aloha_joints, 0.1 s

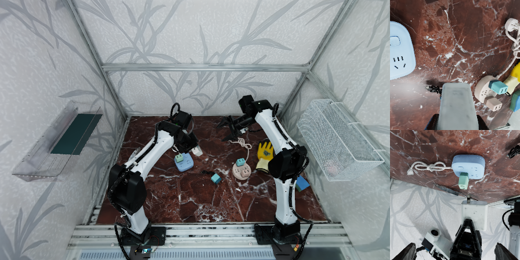R joints 15 129 135 -84 -49 91, 414 -65 224, -6 76 -65, -95 -24 -18, 73. L joints -26 101 93 -56 17 -55, 356 74 184, 21 -44 -87, 36 -80 48, 30. Camera -80 77 864, 63 -1 -78, -1 -100 1
[-0.448, 1.768, 1.617, -0.979, 0.305, -0.955, 0.32, 0.259, 2.256, 2.353, -1.471, -0.861, 1.589, 0.78]

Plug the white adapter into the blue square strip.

[-0.469, 1.872, 1.785, -1.197, 0.188, -0.952, 0.17, 0.196, 2.232, 2.364, -1.502, -0.877, 1.575, 0.79]
